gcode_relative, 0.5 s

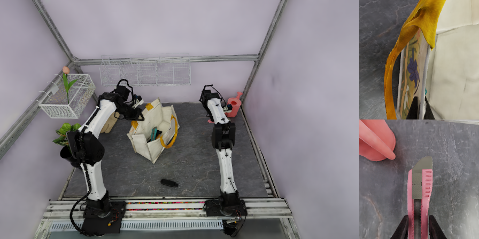R 512 -337 89, 12 -48 -87, -99 -14 -6, 27. L 439 144 190, 17 -50 -85, -37 -83 41, 5. Camera -124 -86 878, 63 1 -78, -1 -100 -2

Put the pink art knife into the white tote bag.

T1 G91 G1 X-0.9 Y8.4 Z9.6 A0.5 B-0.5 C1.7 S0.0
T2 G91 G1 X0.0 Y0.0 Z0.0 A0.0 B0.0 C0.0 S0.0
